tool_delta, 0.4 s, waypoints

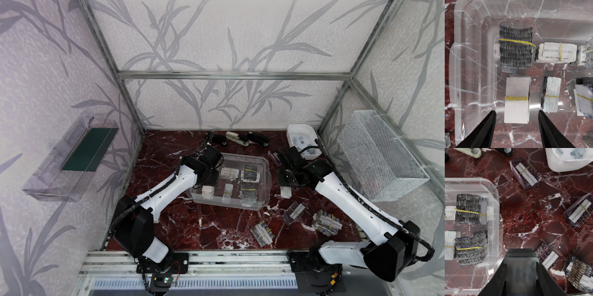R 273 696 400, 6 88 46, 99 0 -13, 31. L -61 747 425, 5 92 38, 100 -1 -10, 58. Camera 883, 1 77 63, 100 -1 0

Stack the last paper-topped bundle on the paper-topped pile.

R500500500500500500491 L459403460525498440501
